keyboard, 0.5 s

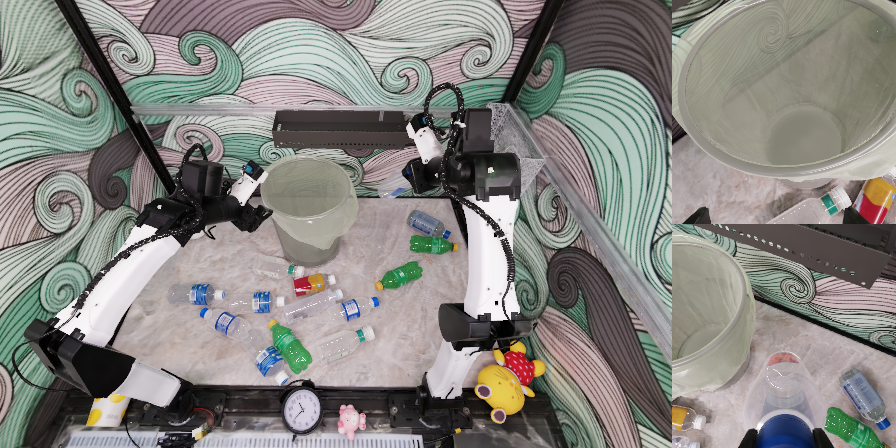R 172 442 531, -31 60 73, 90 -5 42, 28. L -190 541 520, 44 58 68, 75 18 -63, 70. Camera 879, 0 76 64, 100 0 0

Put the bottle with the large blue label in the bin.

R> d8 r8 w3 i7 q9 l17 x5 L> d52 r5 w7 k4 e10 j1 x1
